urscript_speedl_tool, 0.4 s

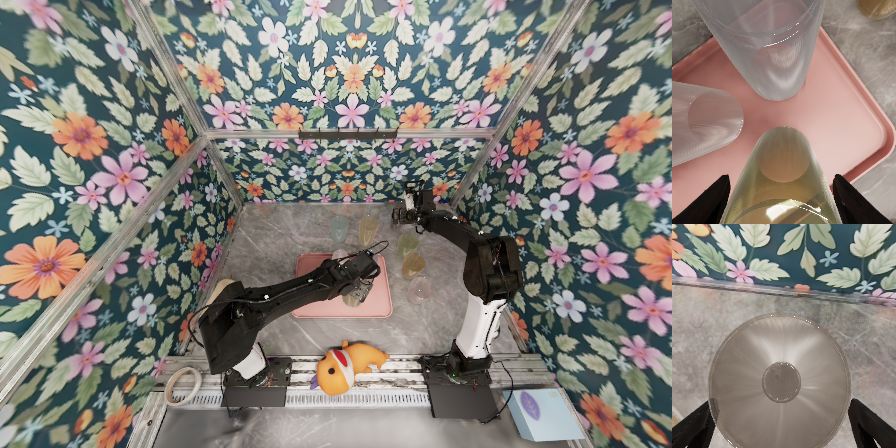R 300 678 606, -8 70 71, 99 0 12, 92. L 67 690 291, 25 90 36, 81 1 -59, 74. Camera 803, 0 78 63, 100 0 0

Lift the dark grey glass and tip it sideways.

speedl(in_tool([0.003, 0.000, 0.074, -0.01, -0.03, 0.00]), a=5) # right
rq_move(0) # right
speedl(in_tool([-0.015, -0.008, -0.037, 0.01, -0.13, 0.03]), a=5) # left
rq_move(0) # left
